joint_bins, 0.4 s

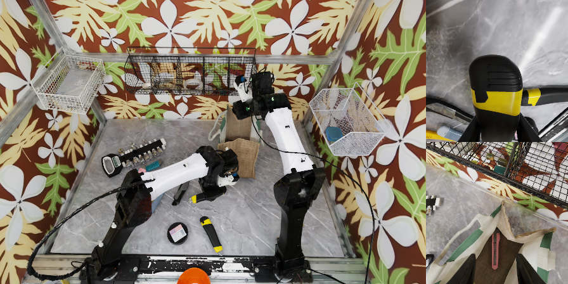R joints 12 116 130 -57 -11 -12, 514 -158 309, 65 33 -69, 46 -89 1, 43. L joints -55 127 115 -79 0 13, 247 -44 96, -2 2 -100, -92 -39 1, 37. Camera -120 -56 886, 63 0 -78, 1 -100 0

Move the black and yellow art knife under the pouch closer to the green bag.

128 127 126 129 128 129 119 122 156 162 121 129 179 0
